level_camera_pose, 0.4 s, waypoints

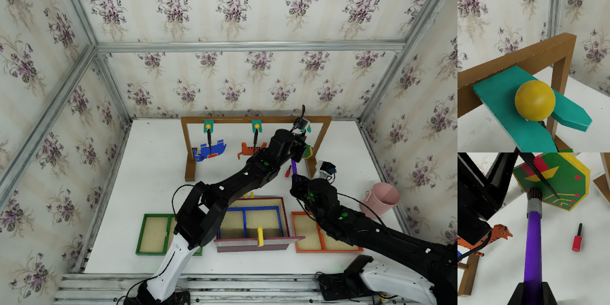R 231 732 455, -19 39 90, 80 60 -9, 15. L 256 671 584, 67 22 71, 73 0 -69, 12. Camera 891, 0 79 61, 100 0 0
R558683364481539590580560491015 L564668396567522571573500431012

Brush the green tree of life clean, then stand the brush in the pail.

R558688362482542589581558489000 L564668396567522571573500431000
